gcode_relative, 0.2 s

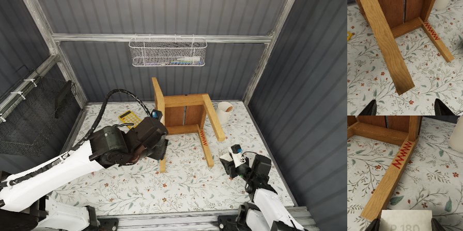R 263 -284 89, 82 37 -44, 43 -90 5, 54. L 217 39 302, 64 -28 -72, -38 -92 2, 62. Camera -121 -5 805, 68 -3 -73, -2 -100 2

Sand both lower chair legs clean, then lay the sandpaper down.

T1 G91 G1 X-8.1 Y11.7 Z6.8 A0.1 B-0.8 C1.7 S50.1
T2 G91 G1 X1.9 Y-1.9 Z-1.3 A0.5 B1.1 C2.1 S70.3
